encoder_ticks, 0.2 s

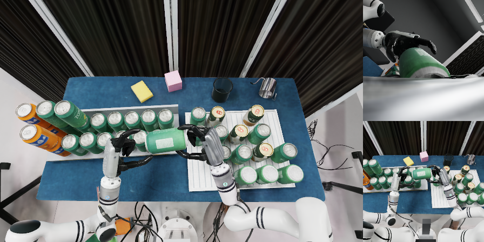R joints 35 -108 15 -86 -98 89 13, 363 -7 309, 2 99 13, 67 -11 74, 65, tips -27 84 132, -36 136 143, -42 84 99, -60 84 95, -65 80 62. L joints -23 -107 -10 -87 102 101 -9, 344 97 312, 24 -96 16, 59 27 76, 90, tips 19 74 139, 30 152 143, 34 83 89, 46 79 72, 62 74 65. Camera 198 -12 861, 38 0 -93, 1 -100 0
2441,814,2217,1074,934,3063,2195,65,-27,84,132,-36,136,143,-42,84,99,-60,84,95,-65,80,62,1787,829,1934,1058,3207,3199,1948,90,19,74,139,30,152,143,34,83,89,46,79,72,62,74,65

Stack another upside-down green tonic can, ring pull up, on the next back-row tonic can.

2446,804,2223,1073,935,3064,2188,17,-27,84,132,-36,136,143,-42,84,99,-60,84,95,-65,80,62,1778,811,1926,1062,3203,3192,1957,96,19,75,139,30,151,143,34,83,89,46,79,72,62,74,65
